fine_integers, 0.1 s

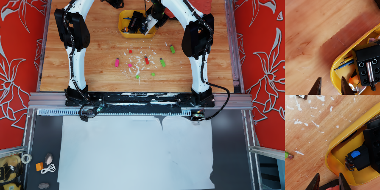R 389 -78 108, 4 6 -100, 67 74 7, 30. L 516 112 116, 30 -33 -90, -66 -75 6, 31. Camera -131 -15 843, 19 0 -98, 1 -100 0
38899,-7753,10839,11196,29195,1040,3025,51603,11184,11589,26907,-9855,5932,3091

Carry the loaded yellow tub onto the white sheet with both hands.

39169,-7885,10864,11103,29134,913,2993,50870,11081,10879,26856,-9866,5362,3033
